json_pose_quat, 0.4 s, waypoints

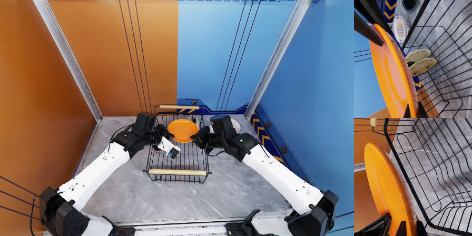R 319 -67 293, 54 57 -61, -45 -41 -79, 9. L 335 34 291, 47 -67 -58, -34 47 -82, 6. Camera -99 34 852, 70 -4 -71, -4 -100 1
{"right": {"position": [0.319, -0.067, 0.293], "rotation": [0.413, -0.826, 0.351, -0.154], "gripper": 0.009}, "left": {"position": [0.335, 0.034, 0.291], "rotation": [0.137, -0.272, 0.846, -0.439], "gripper": 0.006}}

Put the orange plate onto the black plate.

{"right": {"position": [0.319, -0.067, 0.292], "rotation": [0.413, -0.825, 0.356, -0.152], "gripper": 0.000}, "left": {"position": [0.333, 0.033, 0.292], "rotation": [0.134, -0.269, 0.847, -0.439], "gripper": 0.001}}
